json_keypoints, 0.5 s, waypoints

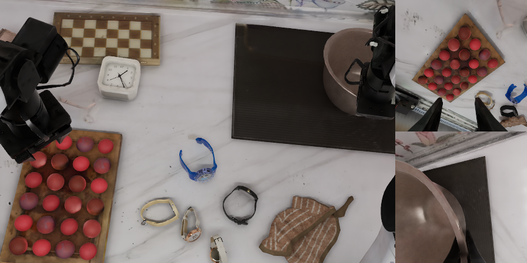R 405 -433 114, 13 -31 -94, -95 24 -21, 8. L 294 180 168, -1 0 -100, 62 -78 0, 48. Camera -4 -7 863, 42 -9 -90, -4 -100 8
{"right": {"points": [390.0, -396.3, 226.7, 418.7, -436.6, 116.5, 392.2, -429.8, 110.7]}, "left": {"points": [295.1, 180.6, 288.3, 315.4, 153.9, 168.2, 273.2, 206.9, 168.4]}}

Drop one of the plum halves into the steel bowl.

{"right": {"points": [317.5, -316.9, 277.7, 371.7, -332.6, 171.3, 353.6, -338.1, 164.8]}, "left": {"points": [278.3, 201.1, 260.8, 298.4, 173.6, 140.9, 257.9, 227.4, 140.7]}}
